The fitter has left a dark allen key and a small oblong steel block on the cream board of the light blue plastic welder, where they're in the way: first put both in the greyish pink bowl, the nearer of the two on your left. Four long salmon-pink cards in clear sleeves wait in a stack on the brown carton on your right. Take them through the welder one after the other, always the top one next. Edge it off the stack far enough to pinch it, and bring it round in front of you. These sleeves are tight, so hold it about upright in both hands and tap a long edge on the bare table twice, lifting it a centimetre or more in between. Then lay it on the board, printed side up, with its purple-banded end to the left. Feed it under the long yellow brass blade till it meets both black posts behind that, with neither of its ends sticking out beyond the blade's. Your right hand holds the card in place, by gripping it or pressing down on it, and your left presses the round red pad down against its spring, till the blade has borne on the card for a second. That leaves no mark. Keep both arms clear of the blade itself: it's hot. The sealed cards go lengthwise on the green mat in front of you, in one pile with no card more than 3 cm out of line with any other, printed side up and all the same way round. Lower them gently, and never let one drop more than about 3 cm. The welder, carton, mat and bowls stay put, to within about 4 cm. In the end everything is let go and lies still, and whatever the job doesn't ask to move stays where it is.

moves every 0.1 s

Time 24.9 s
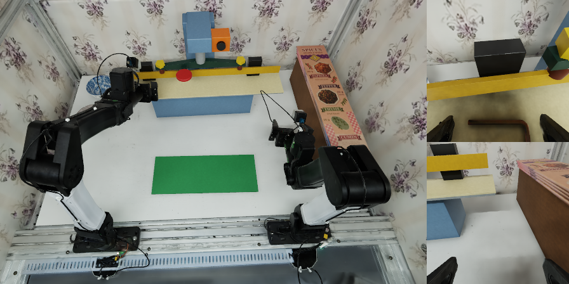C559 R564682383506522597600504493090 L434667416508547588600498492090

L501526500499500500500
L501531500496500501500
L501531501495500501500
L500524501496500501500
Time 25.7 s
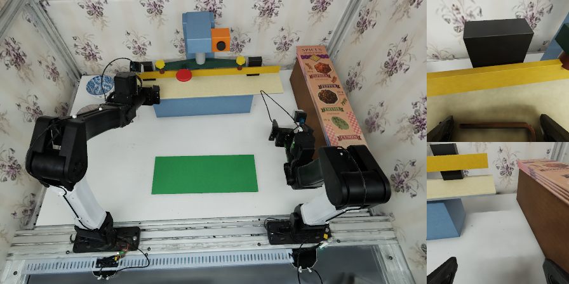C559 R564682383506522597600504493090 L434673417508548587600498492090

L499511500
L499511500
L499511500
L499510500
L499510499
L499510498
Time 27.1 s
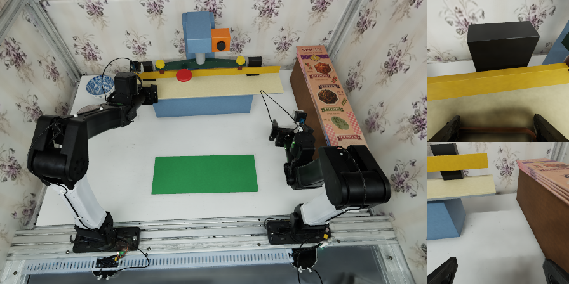C559 R564682383506522597600504493090 L434673418507547588600499493076

L502509496497501500489
L501509496497501500490
L501509496497501500490
L502508496497501500490
L501508496497501500490
L501508496497501500490
L501508496497501500490
L501508496497501500490
L501508496497501500490
L501508496497501500490
L501508496497501500490
L501508496497501500490
L501508496497501500490
L501508496497501500490
L502506487496501500490
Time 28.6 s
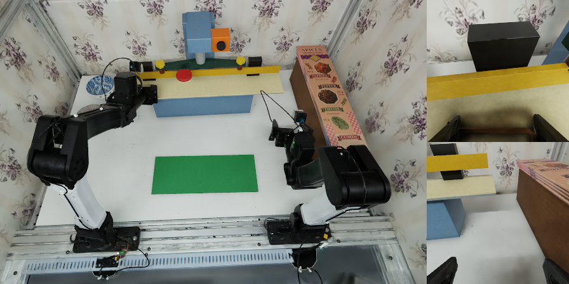C559 R564682383506522597600504493090 L434673418507547588600499493075

L502505477494501500490
L496496467492502501490
L489490459489503501490
L470486462485500500490
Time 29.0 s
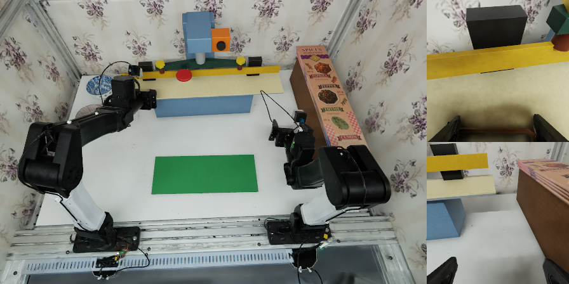C559 R564682383506522597600504493090 L434673412509551586599499490075

L454483467483497500490
L434481476482492500490
L424478482482489501490
L419479486482488501490
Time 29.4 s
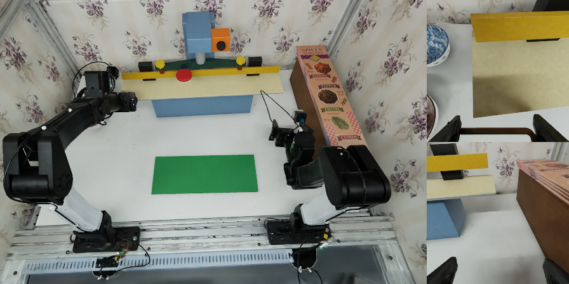C559 R564682383506522597600504493090 L413674401505572569600495499075

L419476490484488502490
L422472502489490503490
L423471509492491505490
L431481516498492506490
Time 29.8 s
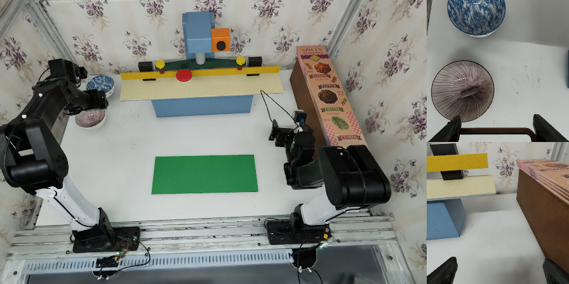C559 R564682383506522597600504493090 L391675397498586551599494514075

L438491521502492507490
L461503522507495507490
L476506526511498508490
L487500526513500509490
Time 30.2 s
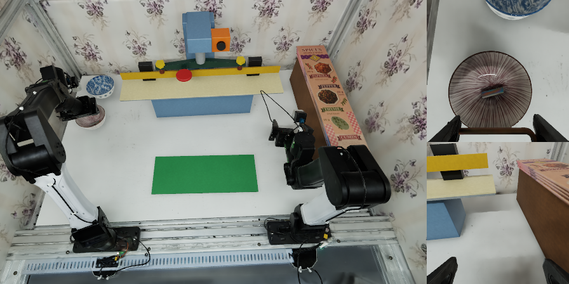C559 R564682383506522597600504493090 L378688396497592540597493522075

L489497526514500510490
L489489526514500510490
L489484525514500509490
L487475527514500509490
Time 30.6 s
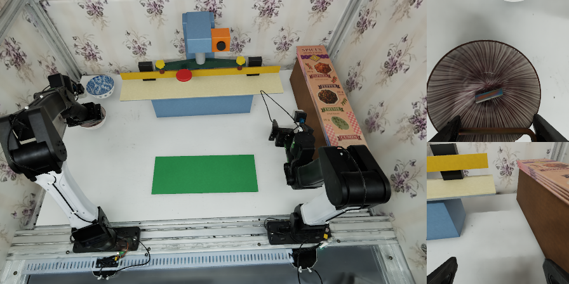C559 R564682383506522597600504493090 L380695395498592539597493521075

L486474526514499509490
L485473525513499509490
L485473524513499509490
L485473524513499509490
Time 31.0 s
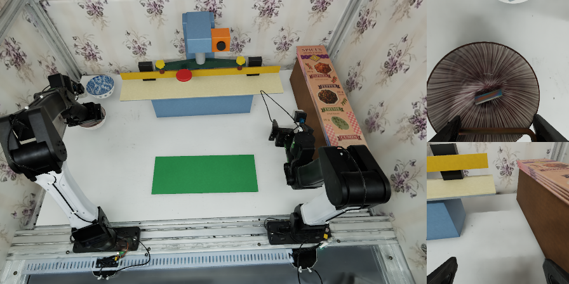C559 R564682383506522597600504493090 L380695395498592540598493521075

L485474524513499509490
L486474523512499509490
L488476520511499508490
L491478517510500506490
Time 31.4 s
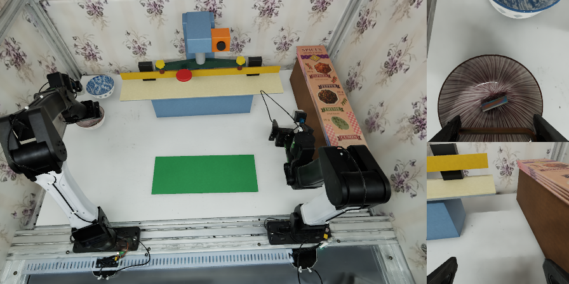C559 R564682383506522597600504493090 L377693398492590544597498522075

L496480514508501503490
L499483509506501502490
L501487505504501501490
L502491501
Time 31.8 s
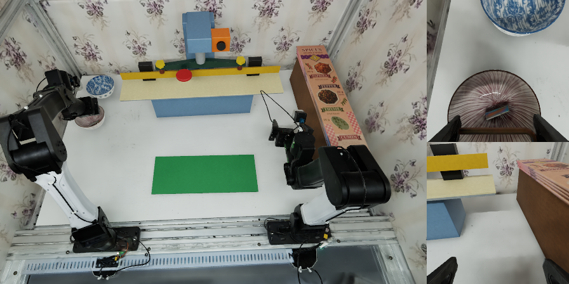C559 R564682383506522597600504493090 L376690401490587548598499522075

L502494500
L501497499
hold
hold
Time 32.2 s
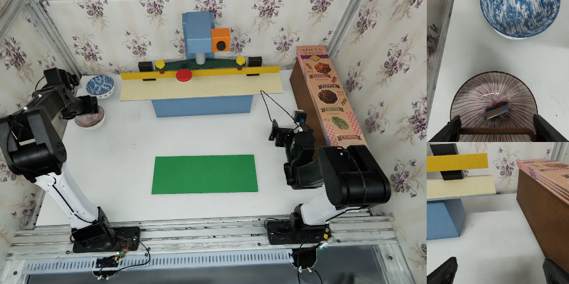C559 R564682383506522597600504493090 L376688402490586549598499521075

L500501498
L500501498
L500501498
L500501498
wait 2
L501501499
L500501499
L500503500
L499504502501500500490
L499508503
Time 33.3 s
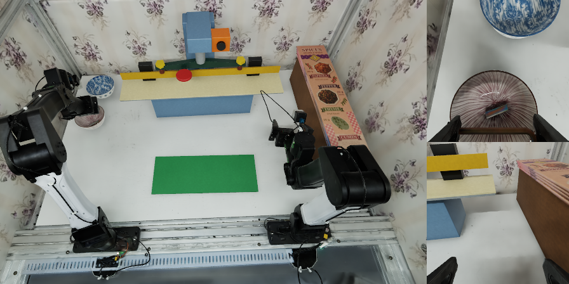C559 R564682383506522597600504493090 L376689401490587549598499521075

L498512504
L498519504
L498526502
L498531500
